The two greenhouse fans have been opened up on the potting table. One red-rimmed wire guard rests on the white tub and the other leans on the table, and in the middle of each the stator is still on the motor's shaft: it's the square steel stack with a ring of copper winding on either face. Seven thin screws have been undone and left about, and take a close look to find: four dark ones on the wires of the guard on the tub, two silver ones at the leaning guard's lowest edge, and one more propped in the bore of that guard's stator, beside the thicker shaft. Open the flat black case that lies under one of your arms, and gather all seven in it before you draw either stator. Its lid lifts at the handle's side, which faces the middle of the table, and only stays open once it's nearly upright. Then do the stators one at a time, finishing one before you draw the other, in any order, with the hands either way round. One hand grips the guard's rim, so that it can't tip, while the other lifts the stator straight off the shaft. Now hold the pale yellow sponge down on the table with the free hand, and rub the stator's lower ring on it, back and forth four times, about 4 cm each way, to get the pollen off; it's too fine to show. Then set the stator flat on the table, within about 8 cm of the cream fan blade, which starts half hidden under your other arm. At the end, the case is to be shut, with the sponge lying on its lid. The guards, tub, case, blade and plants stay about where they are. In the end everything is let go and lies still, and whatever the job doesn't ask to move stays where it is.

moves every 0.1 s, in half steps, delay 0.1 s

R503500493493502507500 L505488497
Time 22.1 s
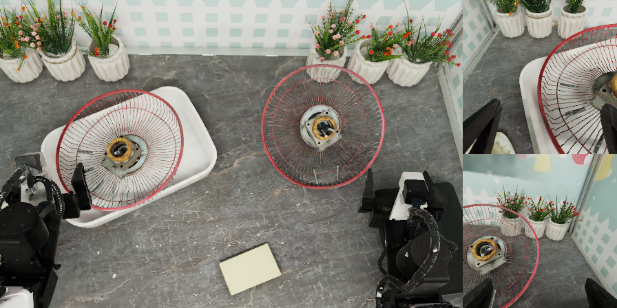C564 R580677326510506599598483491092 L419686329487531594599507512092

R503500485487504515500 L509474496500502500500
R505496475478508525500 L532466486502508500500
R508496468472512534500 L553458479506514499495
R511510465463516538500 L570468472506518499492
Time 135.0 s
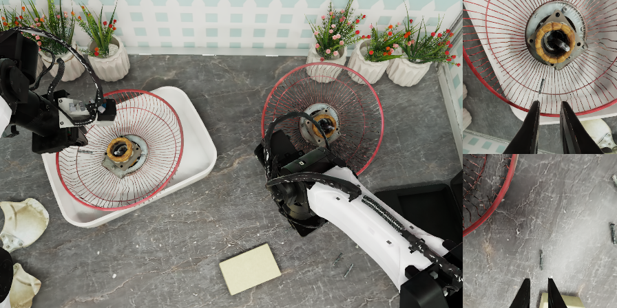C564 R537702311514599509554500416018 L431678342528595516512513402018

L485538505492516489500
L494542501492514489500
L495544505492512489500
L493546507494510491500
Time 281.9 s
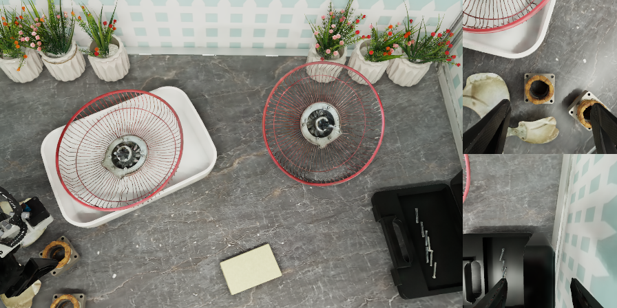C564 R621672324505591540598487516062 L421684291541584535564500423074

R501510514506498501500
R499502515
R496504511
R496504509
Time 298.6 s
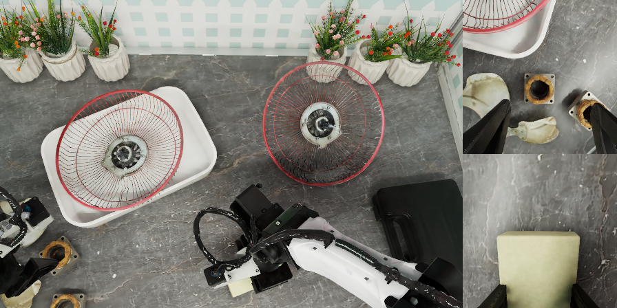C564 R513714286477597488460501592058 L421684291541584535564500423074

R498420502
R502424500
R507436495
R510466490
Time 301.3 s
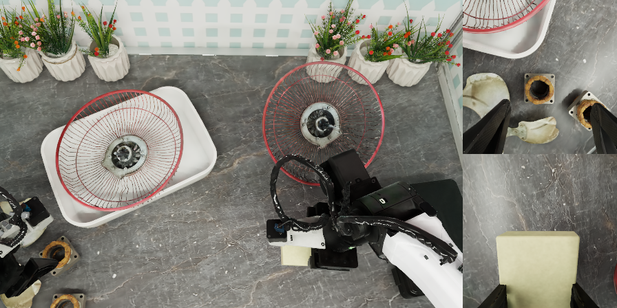C564 R540688293474596502503498600058 L421684291541584535564500423074

R581516508493550497500
R579516509494550499500
R579516509494550499500
R577516509494550499500
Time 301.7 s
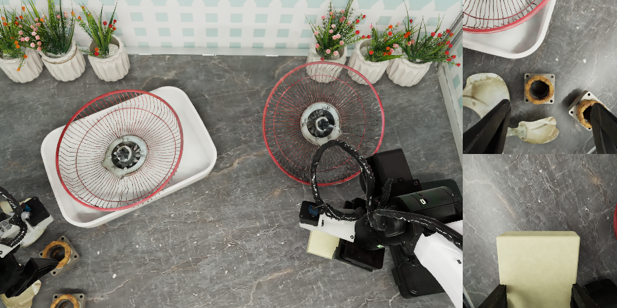C564 R553688296476597508529499596058 L421684291541584535564500423074

R578516511496550499500
R578516511496548499500
R578516511496548501500
R578516513498550500500
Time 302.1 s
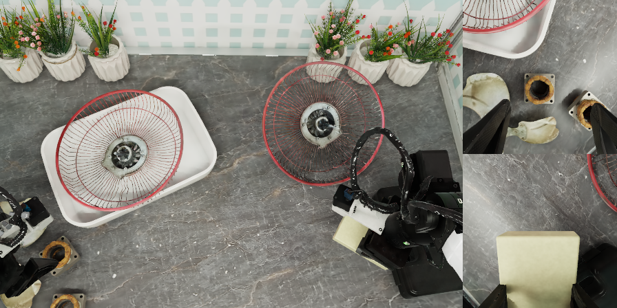C564 R566688298479597513552500585058 L421684291541584535564500423074

R578516513498550500500
R578516515498550500500
R578516515498550500500
R577516519498550500500
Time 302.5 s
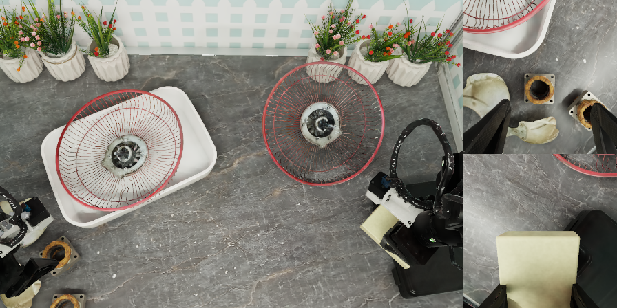C564 R579688300483597519573499569058 L421684291541584535564500423074

R578516523498550502500
R581514527498550502500
R583510530500550502500
R583512528500550500500
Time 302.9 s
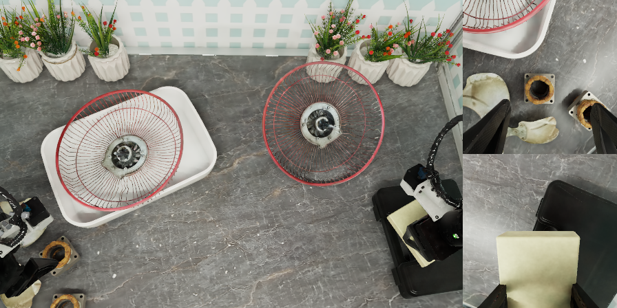C564 R591689302488597522588500548058 L421684291541584535564500423074

R583516528500550500500
R570528525500544500500
R560538523500536500500
R540548519500526500500
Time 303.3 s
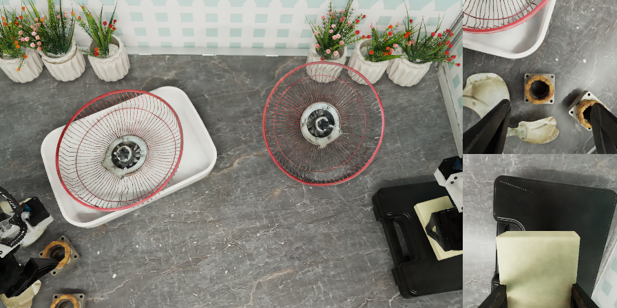C564 R603690304493597524596500526058 L421684291541584535564500423074

R529556515500518500500
R516562509500512502500
R511564504498508502500
R509550504
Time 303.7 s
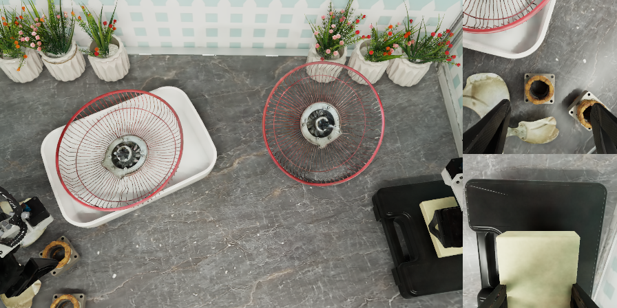C564 R606695306495597525598500519058 L421684291541584535564500423074

R509536506
R507526505
R506526501
R504526499
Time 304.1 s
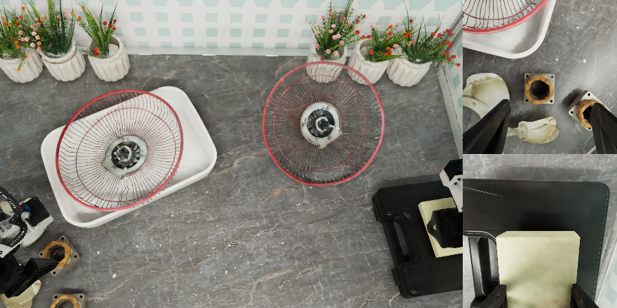C564 R607697306496596526598499518058 L421684291541584535564500423074

R504526497
R502522498496502503535
R502514498498502500535
R500504502500500500519
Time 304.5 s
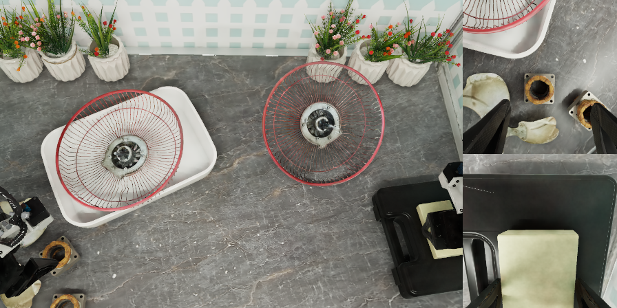C564 R607700306495597525599500517082 L421684291541584535564500423074

hold
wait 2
R500486498
R500470498
R500444498
